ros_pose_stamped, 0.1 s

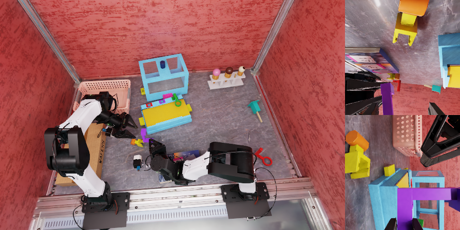R 227 97 100, 87 43 -23, 26 -1 97, 13. L 275 175 124, -16 -66 -74, 99 -12 -11, 48. Camera -119 4 887, 53 -1 -85, -6 -100 -2
right_pose: {position: {x: 0.2274, y: 0.0967, z: 0.1002}, orientation: {x: 0.455, y: 0.640, z: 0.544, w: 0.297}}
right_gripper: {position: 0.0133}
left_pose: {position: {x: 0.2751, y: 0.1755, z: 0.1241}, orientation: {x: 0.684, y: 0.632, z: -0.304, w: 0.199}}
left_gripper: {position: 0.0476}

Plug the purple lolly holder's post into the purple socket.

right_pose: {position: {x: 0.2275, y: 0.0965, z: 0.1002}, orientation: {x: 0.455, y: 0.640, z: 0.543, w: 0.297}}
right_gripper: {position: 0.0000}
left_pose: {position: {x: 0.2535, y: 0.1683, z: 0.1251}, orientation: {x: 0.639, y: 0.651, z: -0.370, w: 0.175}}
left_gripper: {position: 0.0487}
